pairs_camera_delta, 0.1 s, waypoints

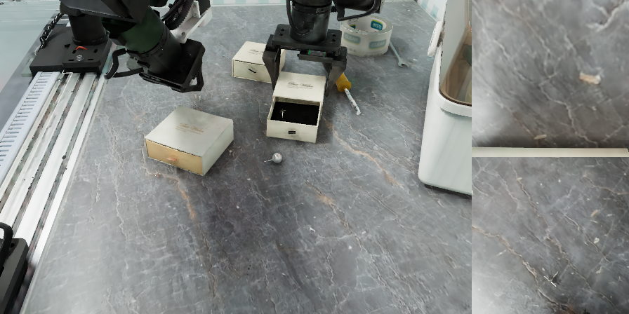R -76 -118 668, 29 27 92, 87 33 -37, 25. L 109 -120 712, -1 76 65, 97 16 -16, 79. Camera 388, -1 -77 -64

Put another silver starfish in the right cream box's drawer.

R: position x=+10 y=+4 z=+18 rotation rx=-5.5 ry=+14.1 rz=+16.1 grip=+1 | L: position x=+0 y=+0 z=+0 rotation rx=+0.1 ry=+0.0 rz=-0.2 grip=-2
